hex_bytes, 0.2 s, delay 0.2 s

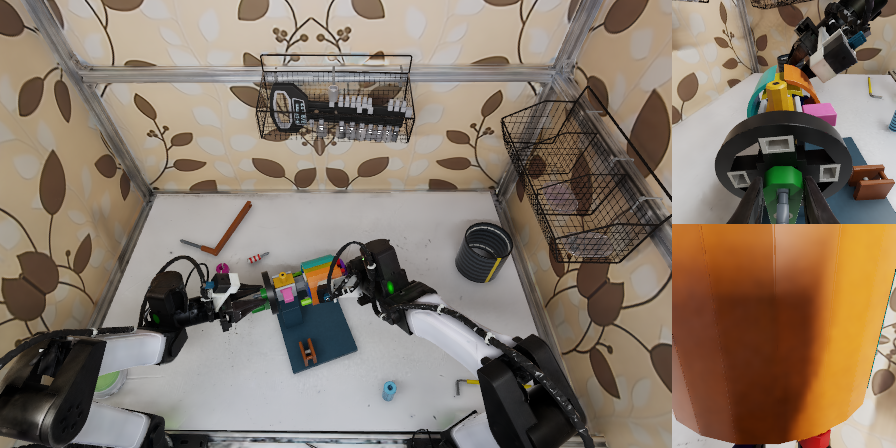R 23 750 470, -39 61 69, -19 -78 59, 20. L -185 746 402, 93 15 35, 33 11 -94, 26. Camera 901, -1 78 63, 100 2 0

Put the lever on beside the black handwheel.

80080080080F80B801FFF800800800800800800958
